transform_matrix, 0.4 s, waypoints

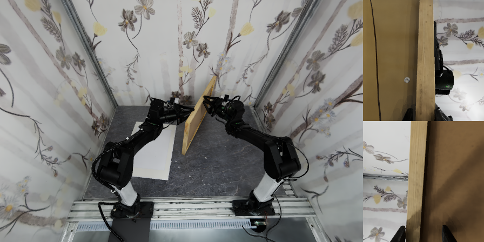R 482 -77 318, 71 70 7, 7 3 -100, 33. L 388 5 325, 26 -97 -1, 1 0 100, 20. Camera -137 74 880, 64 -2 -77, -2 -100 1
right matrix: 0.702 0.069 0.709 0.482 -0.712 0.029 0.702 -0.077 0.028 -0.997 0.070 0.318; gripper: 0.033
left matrix: 0.965 0.007 0.261 0.388 0.261 -0.003 -0.965 0.005 -0.006 1.000 -0.005 0.325; gripper: 0.020

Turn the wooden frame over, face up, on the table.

right matrix: 0.572 0.051 0.819 0.419 -0.810 -0.124 0.573 -0.155 0.130 -0.991 -0.030 0.314
left matrix: 0.966 0.014 0.257 0.389 0.257 -0.001 -0.966 0.006 -0.014 1.000 -0.005 0.328; gripper: 0.000
